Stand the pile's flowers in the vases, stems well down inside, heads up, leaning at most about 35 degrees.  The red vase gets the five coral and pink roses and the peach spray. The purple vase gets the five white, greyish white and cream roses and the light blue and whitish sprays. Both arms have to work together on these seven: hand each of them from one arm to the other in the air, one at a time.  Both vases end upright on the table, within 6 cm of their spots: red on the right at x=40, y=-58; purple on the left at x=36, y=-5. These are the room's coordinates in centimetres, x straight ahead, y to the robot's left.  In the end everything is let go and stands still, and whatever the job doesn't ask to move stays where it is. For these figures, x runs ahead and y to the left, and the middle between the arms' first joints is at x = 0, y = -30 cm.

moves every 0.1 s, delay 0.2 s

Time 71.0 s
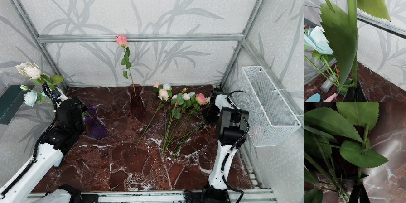C551 R585719379501600501545500411004 L407638364452517586582475551003

R479478466501504499497 L496520497504501493498
R475473461502505498497 L498508499507501492498
R469467469506504497497 L499500500508501493498
R467464479510504496497 L500498501508501494498
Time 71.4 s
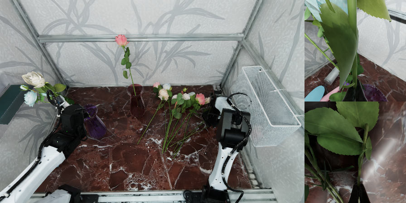C551 R582718369503600498543497410004 L405650362451523584581474553003

R469463481512504495497 L500497501507501495498
R481466491512505495497 L500495501506501496498
R482463501513501494497 L500492501505501497529
R480460507513498494497 L501491501505501498529
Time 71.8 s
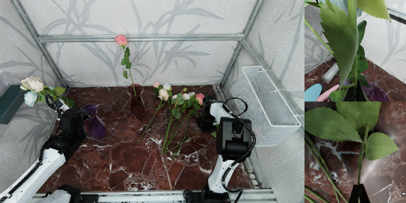C551 R572713360504600500543499410004 L404653362452522585580470553003

R473456507514494493497 L501491500504501498520
R479461505512495494497 L501492500504501498500
R481460507512495494497 L501492500504501499500
R480459510511493494497 L501494500503501499500
